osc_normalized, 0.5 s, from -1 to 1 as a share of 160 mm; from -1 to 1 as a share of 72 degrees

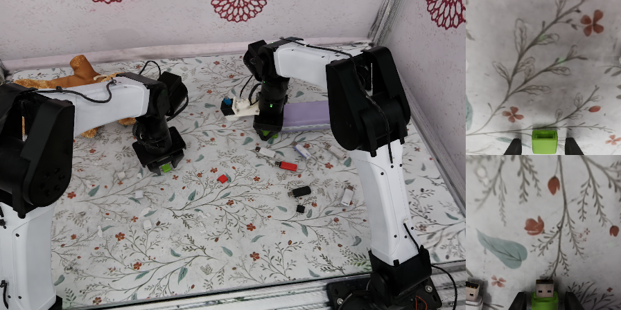R 423 -155 14, 2 4 -100, 97 -24 1, 30. L 342 100 17, 0 -1 -100, 39 -92 1, 37. Camera -117 -1 691, 57 -7 -82, -12 -99 0

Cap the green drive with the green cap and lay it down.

[0.000, 0.000, 0.000, 0.000, 0.000, 0.000, 1.00, -0.007, 0.000, -0.004, 0.000, 0.000, 0.000, 0.18]
